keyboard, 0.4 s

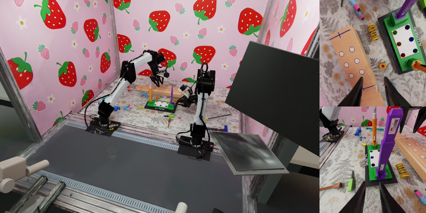R 134 783 1168, -84 43 33, 38 2 93, 31. L 4 749 1369, 32 94 -14, -60 9 -79, 45. Camera 872, 0 58 82, 100 0 0

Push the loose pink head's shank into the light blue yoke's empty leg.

R> d12 f9 s44 k4 e11 l8 L> a35 f6 w6 i4 q8 j11
